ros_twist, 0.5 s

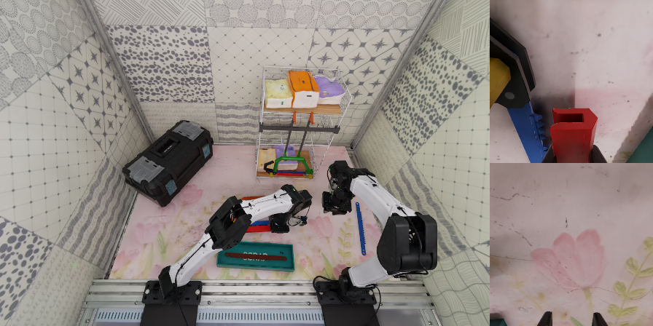R 269 -290 111, 1 0 -100, -22 -98 0, 31. L 232 -67 31, -1 16 -99, -100 -6 0, 24. Camera -119 62 894, 63 -1 -78, 0 -100 1

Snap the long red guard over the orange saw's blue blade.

right_twist: {linear: {x: 0.000, y: 0.000, z: 0.000}, angular: {x: 0.00, y: 0.00, z: 0.00}}
right_gripper: {position: 0.032}
left_twist: {linear: {x: -0.001, y: 0.000, z: -0.012}, angular: {x: 0.00, y: 0.00, z: 0.00}}
left_gripper: {position: 0.000}
